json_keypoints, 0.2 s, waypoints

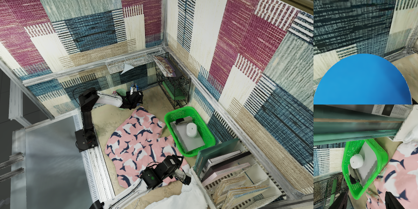R 441 -215 233, 79 18 -59, -53 -29 -80, 53. L 434 438 156, 42 85 -31, 90 -44 -2, 79. Camera 199 -425 1152, 27 54 -80, 90 -44 0
{"right": {"points": [346.9, -236.3, 304.1, 460.6, -204.4, 262.1, 422.0, -225.4, 204.4]}, "left": {"points": [384.6, 335.5, 194.2, 478.7, 416.0, 155.4, 390.3, 459.8, 157.4]}}

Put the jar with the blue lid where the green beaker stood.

{"right": {"points": [347.1, -236.0, 304.2, 460.9, -204.1, 262.1, 421.9, -225.3, 204.1]}, "left": {"points": [371.8, 307.0, 200.8, 467.3, 385.4, 161.3, 379.6, 430.7, 162.6]}}
